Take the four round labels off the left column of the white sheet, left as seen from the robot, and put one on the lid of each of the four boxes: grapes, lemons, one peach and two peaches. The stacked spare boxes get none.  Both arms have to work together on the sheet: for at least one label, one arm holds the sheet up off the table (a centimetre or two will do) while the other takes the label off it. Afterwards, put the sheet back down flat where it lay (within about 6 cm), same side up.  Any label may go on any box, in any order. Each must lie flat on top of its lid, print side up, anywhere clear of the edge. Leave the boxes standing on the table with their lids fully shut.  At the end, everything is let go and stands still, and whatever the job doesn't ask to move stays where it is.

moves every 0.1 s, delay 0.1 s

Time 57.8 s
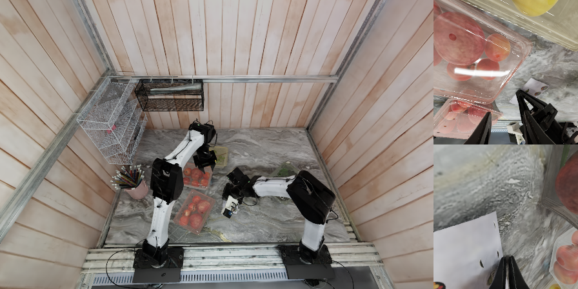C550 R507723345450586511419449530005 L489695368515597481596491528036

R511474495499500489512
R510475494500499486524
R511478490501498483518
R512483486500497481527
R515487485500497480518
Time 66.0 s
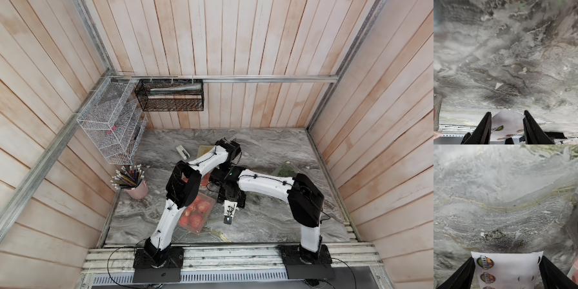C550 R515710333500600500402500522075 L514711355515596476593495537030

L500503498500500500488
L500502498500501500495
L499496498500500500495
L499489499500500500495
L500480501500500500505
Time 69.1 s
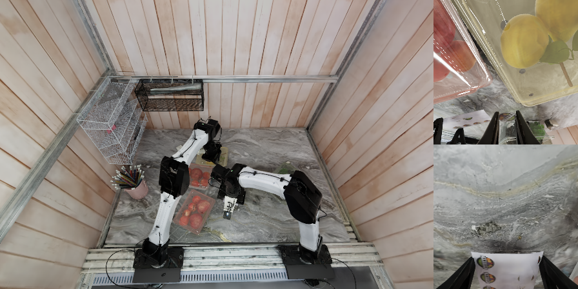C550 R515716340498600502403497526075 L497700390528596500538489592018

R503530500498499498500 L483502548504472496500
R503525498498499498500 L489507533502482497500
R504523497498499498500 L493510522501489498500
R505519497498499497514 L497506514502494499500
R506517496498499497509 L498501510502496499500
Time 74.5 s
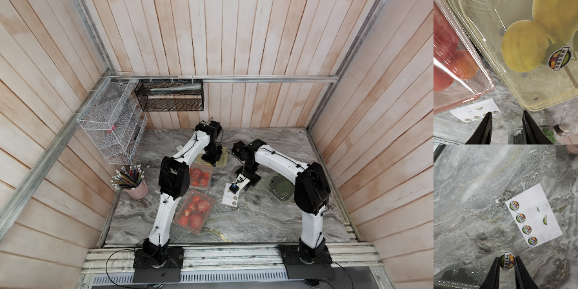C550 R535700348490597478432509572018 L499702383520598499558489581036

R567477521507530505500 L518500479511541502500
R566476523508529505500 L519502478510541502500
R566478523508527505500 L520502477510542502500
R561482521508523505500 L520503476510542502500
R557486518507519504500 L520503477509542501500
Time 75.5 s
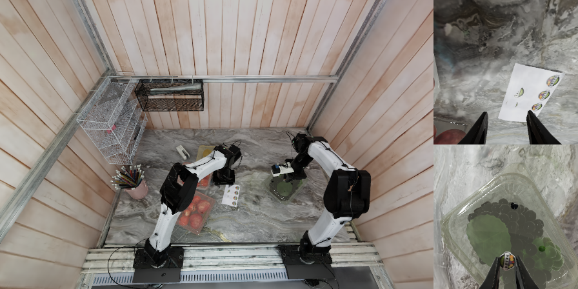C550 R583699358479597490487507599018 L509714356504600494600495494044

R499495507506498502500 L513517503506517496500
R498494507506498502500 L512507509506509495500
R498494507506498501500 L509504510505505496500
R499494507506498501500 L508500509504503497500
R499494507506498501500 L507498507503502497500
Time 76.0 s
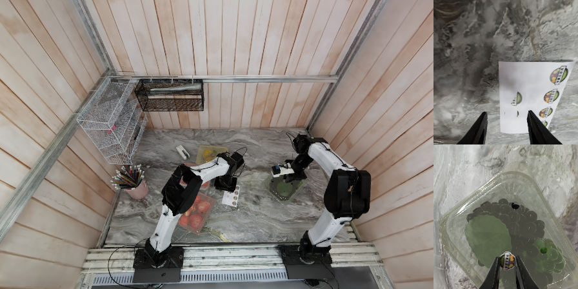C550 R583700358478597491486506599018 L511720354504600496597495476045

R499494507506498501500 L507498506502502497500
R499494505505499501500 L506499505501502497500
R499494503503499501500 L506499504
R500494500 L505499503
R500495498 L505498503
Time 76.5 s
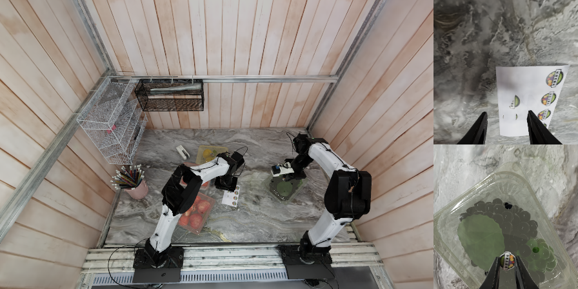C550 R583700360477597495484501599018 L511720354505600498596495474045

R500495498 L504498502
R500496498 L503499502
R500497498
R501498498
R501498499
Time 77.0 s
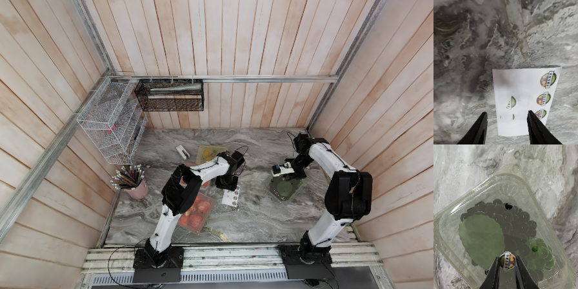C550 R583699360477597495484501599018 L512719355507600498596493473045

L499502500
L499502500
L499502500
L499502500
L498502499
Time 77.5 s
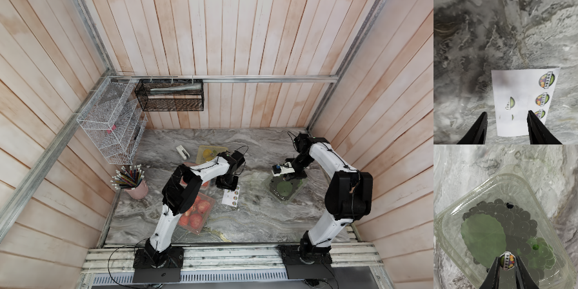C550 R583698360477597495484501599018 L513719355507600498596493473045

L498501499
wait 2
R499503500 L500507499500499501500
R499505500 L501513499499499502500
R500505500500500500514 L501516499
R500505500500501500514 L501516499
R498501500500500499510 L502513500
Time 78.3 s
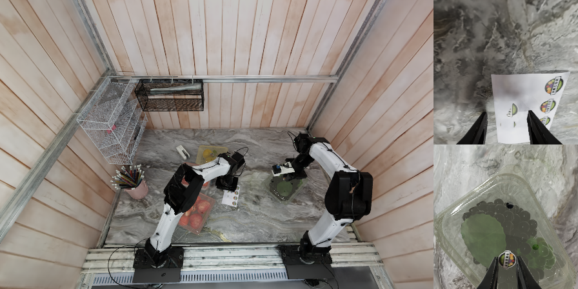C550 R583698360477597495484501599026 L512722355505600497596494473045

R497496500500499499500 L502512500
R496491500 L501511498
R496487499500498499500 L500510497
R490488497499496498500 L499510496500499501467
R484489494499494498500 L499510496500499501467
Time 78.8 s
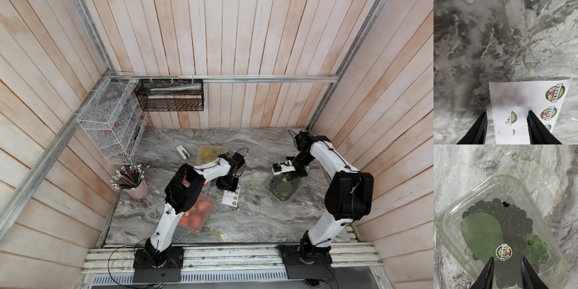C550 R583695361477597496484500599031 L513724356506600497596493473038

R479491493499492497500 L498510495499499501482
R478493493499492496500 L495510495499499503495
R476494493500492495500 L495499495499499503495
R475495493500492495500 L495488495499499503495
R474499493500491494500 L491466497500499503505
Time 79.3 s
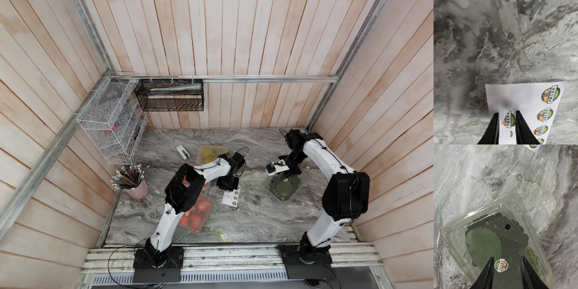C550 R572692359478597493470500596031 L514724356508600498596492473018

R474501494500491494500 L487444498500500504500
R472504495500490494500 L475429507502500503500
R471507495500489493500 L462421514503500501500
R456513494501482491507 L441434518503500502500
R442520492501476489507 L428452519502501503500
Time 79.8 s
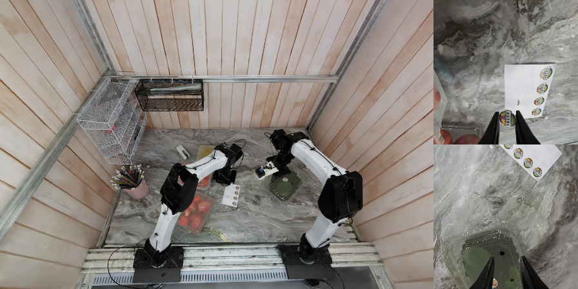C550 R560690357482598492456499590032 L507708359505600497597494476018

R431524491502472488506 L423472518502503504500
R429525493503471488500 L423484517502504505500
R432527495505471489500 L431490514502506504500
R434528496506471489500 L440492514503506503500
R442538495506472490500 L455493512503507502500
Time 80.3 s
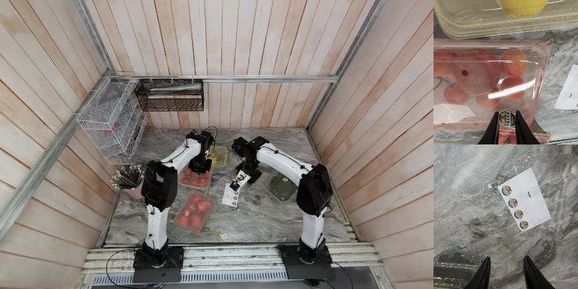C550 R529697352495599491425502566039 L478703369501600496598498480018

R447546496506473490500 L466494510504506501500
R466550499505478491505 L480496508505506500500
R478550503506482493505 L488500505504505500500
R491542506505489496500 L495497503504504499500
R497536506504493497500 L497495503504503500500
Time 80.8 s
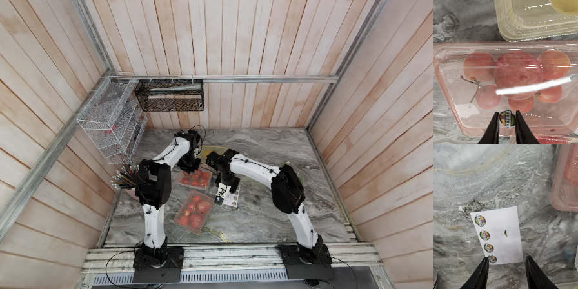C550 R512710349504600495409506541043 L466705371500600496597499476018

R499529504503496497500 L497495503504502500500
R500524503502497496500 L497495503504501500500
R501519502502498496500 L497495503504501500500
R502517500502498496500 L497495503504500500500
R502517500501498496500 L497495503503500500500
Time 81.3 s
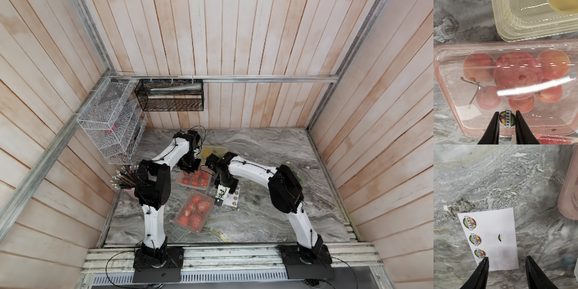C550 R510714351503600497408504538043 L466705371500600497597499474018

R503517499501498495500 L498495503
R502514499500498496500 L499495502
R502510498500499497500 L500496501
R501504499 L501496500
L501496499
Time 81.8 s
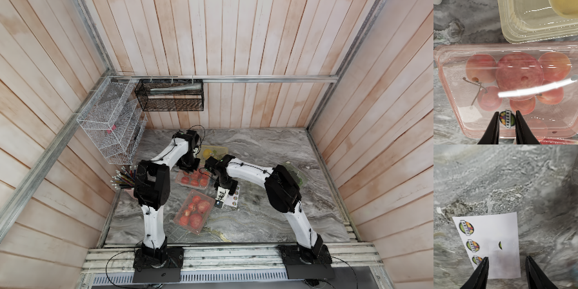C550 R511719351507600498407507537043 L465705372500600499597500474018

L501496499
L501497499
L501499498
L501499498
hold
hold
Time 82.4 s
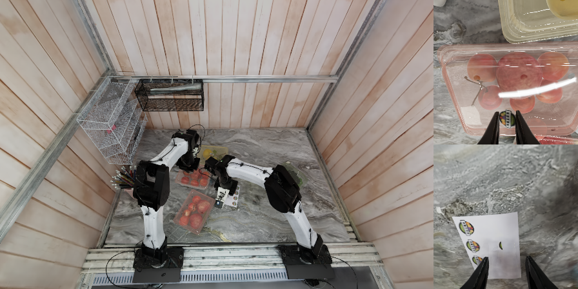C550 R511719351507600498407507537044 L465704372500600500597500474018

hold
hold
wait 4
R500502497 L501502501
R500506495 L501504501
R500509494500499501500 L501504501501500500515
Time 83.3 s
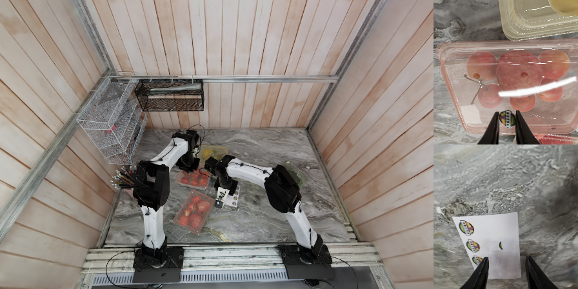C550 R511719350507600498407508536044 L465704372500600499597500474018

R500511495 L501504501501500500515
R498510497 L499496501500500500511
R496508500 L498488500
R496509501 L490478500500500500506
R497511500 L483470500500500500506
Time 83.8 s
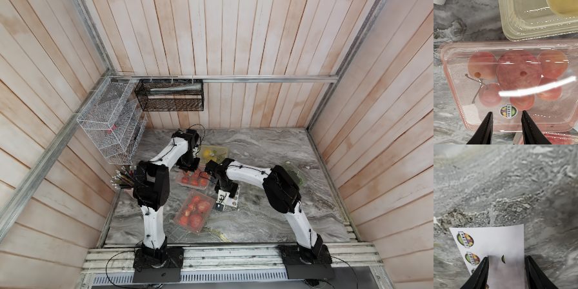C550 R512723349508600498407508536044 L465702372500600500597500474033

R498510499 L477472498500500500506
R499508499 L476477497
R499508499500500500468 L485489495
R499508499500500500468 L493497496497501501500
R500508498500500500482 L498501497
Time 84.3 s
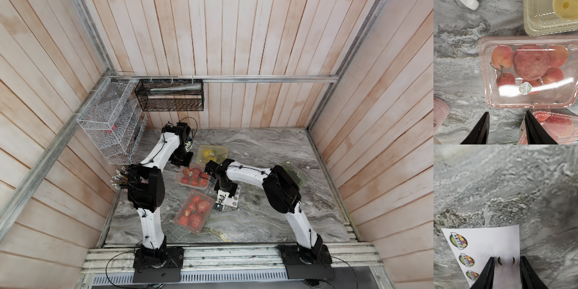C550 R511723350506600499407506536024 L458693373500600501597500475040

R503509497499500499494
R503498497499500499494 L500502500
R503486497499500499494 L500503501
R502464496499500500504 L500503501
R500442495500500501500 L500503501
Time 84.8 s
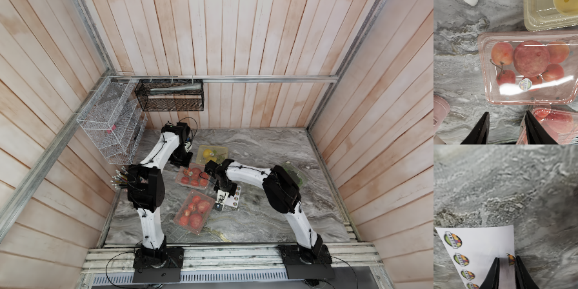C550 R511723350506600499407506536018 L458692372500600500597500475040

R487424490501500504500 L500503501
R477414484502500507500 L500504501
R463423471502501508500 L500504501
R456437461501501508500 L500504500
R450460454500502507500 L500504500
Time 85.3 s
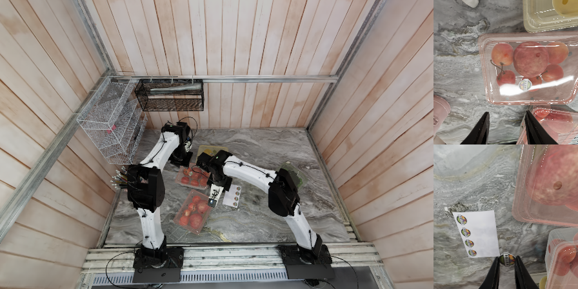C550 R500702346500600503406499533018 L458692372500600500597500474040

R447482453499503505500 L500503500
R452503459498505502500
R456511466498506501500
R470511477498506502500
R479510485499505502500
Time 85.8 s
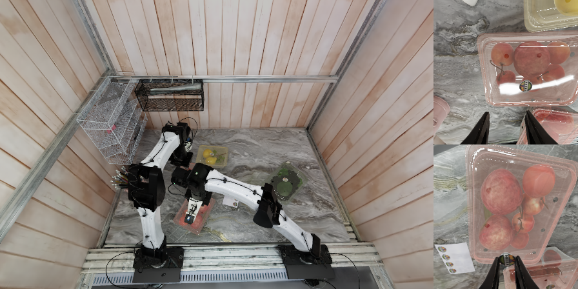C550 R477699330493600505405492531018 L458693372500600499597500474040

R492508492499505502500
R493509498499504502500
R494506500500503503500
R493496501501502505500
R494493501501502505500
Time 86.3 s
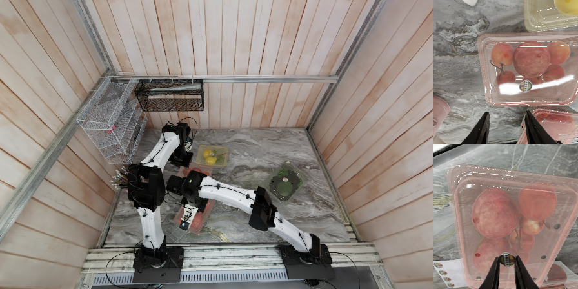C550 R475705327495600503406494534018 L458693372500600499597500474040

R494491501501501504500
R494491501500501504500
R494491501500501504500
R495491501500501504500
R495492501500501503500
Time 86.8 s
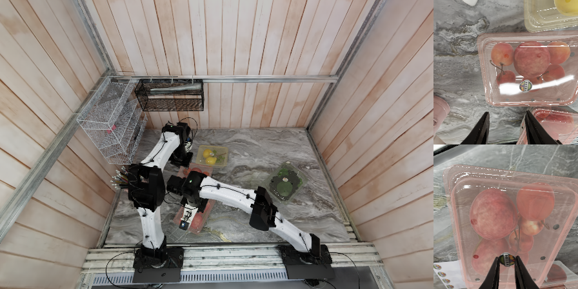C550 R474705327494600504407493535018 L458693372500600499597500474040

R497492500
R498494500
R502500499
R503501499
R503501499
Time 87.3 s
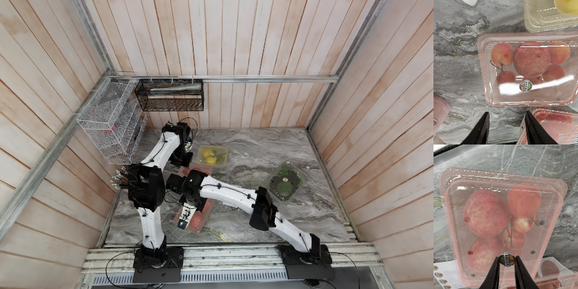C550 R473703327491599504407490536018 L458693372500600499597500474040

R503500499
hold
hold
hold
hold
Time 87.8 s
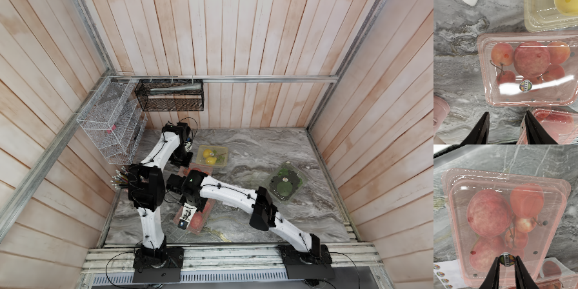C550 R473703327492600504407491536018 L458693372500600499597500474040

hold
R500502500
R500505500
R500505500500500500514
R499503501501500501514
R499490502501500502511
R501480502
R511470502501500503506
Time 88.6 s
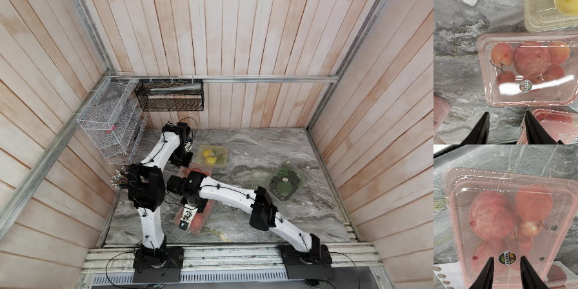C550 R474704326493600503407493536032 L458693372500600499597500474040

R522466502501500502505
R529468501501500501505
R526467503501499503500
R516476506502499504500
R507486507502499503500
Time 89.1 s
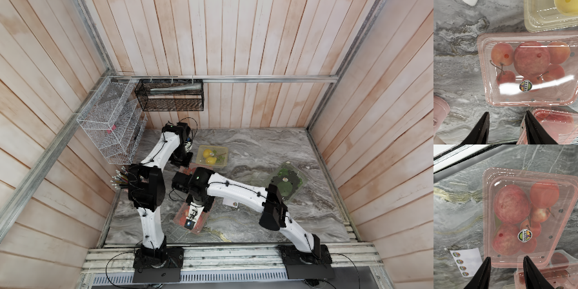C550 R482695325494600503407494536038 L458693372500600499597500474040

R500494506501499503500
R499496505501499503500
R499496505501499503500
R499496505501499502500
R499493504501499503500
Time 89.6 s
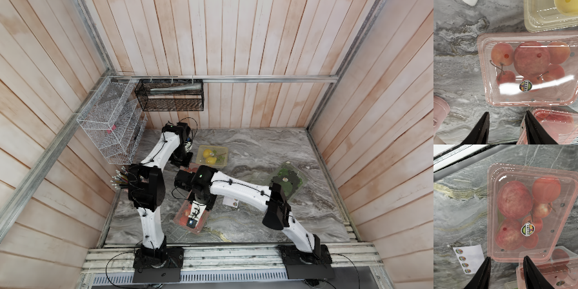C550 R483694325494600503407493536038 L458693372500600499597500474040

R499493503501499503500
R499493502
R499495500
hold
R501502499
